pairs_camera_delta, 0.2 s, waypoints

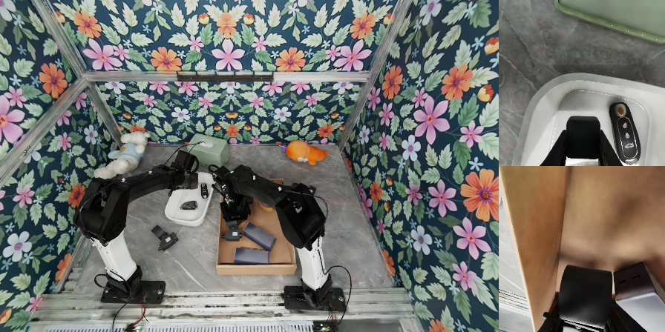R -63 217 862, -15 78 61, 95 -5 31, 36. L -259 72 998, -2 15 99, 100 0 2, 29. Camera 882, 1 -64 -77

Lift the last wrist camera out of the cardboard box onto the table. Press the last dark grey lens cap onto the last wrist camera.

R: position x=+0 y=+0 z=+0 grip=-36 | L: position x=+0 y=-1 z=+0 rotation rx=+0.3 ry=-0.2 rz=-0.1 grip=-29
